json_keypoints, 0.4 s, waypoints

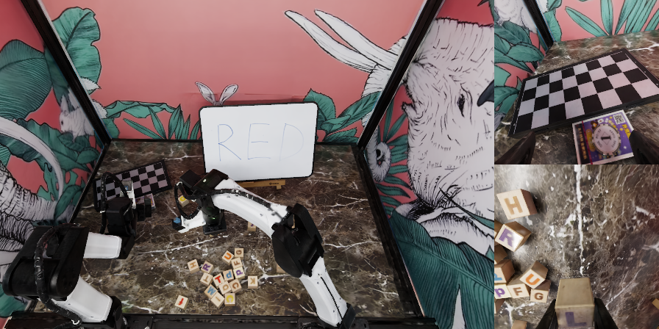R 265 46 110, 4 4 -100, 97 25 5, 30. L 380 351 85, 87 31 -40, 23 -95 -23, 93. Camera -120 -50 893, 64 -1 -77, 1 -100 2
{"right": {"points": [261.1, 40.3, 230.2, 241.5, 39.5, 109.2, 289.5, 51.7, 111.5]}, "left": {"points": [276.6, 314.1, 132.8, 393.3, 297.4, 72.2, 367.6, 404.2, 98.4]}}

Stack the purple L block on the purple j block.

{"right": {"points": [312.4, -54.2, 225.4, 304.5, -53.0, 105.2, 324.7, -53.7, 105.6]}, "left": {"points": [276.6, 314.1, 132.8, 393.3, 297.4, 72.2, 367.5, 404.2, 98.4]}}
